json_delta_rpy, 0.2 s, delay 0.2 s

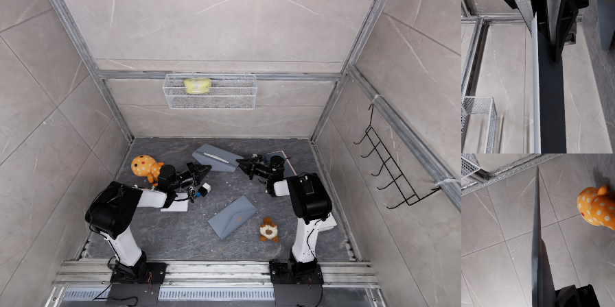R 424 -85 172, 42 91 0, -34 15 -93, 10. L 379 50 185, 50 -87 -1, -2 0 -100, 1. Camera -141 -40 894, 65 -1 -76, 0 -100 1

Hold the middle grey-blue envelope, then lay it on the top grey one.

{"right": {"position": {"x": 0.8, "y": 1.5, "z": 0.2}, "grip": 0.04}, "left": {"position": {"x": -0.3, "y": 0.1, "z": -0.4}, "grip": 0.00}}
